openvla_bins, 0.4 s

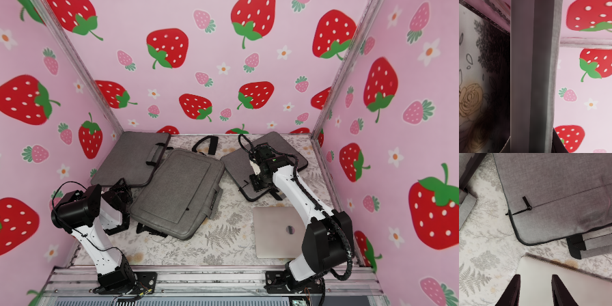R 125 133 828, -7 38 92, 95 -26 18, 35. L -516 139 961, -29 -61 74, -8 -75 -66, 23. Camera 879, -2 -63 -78

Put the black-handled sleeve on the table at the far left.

128 128 128 128 128 128 99 128 128 128 128 128 128 0
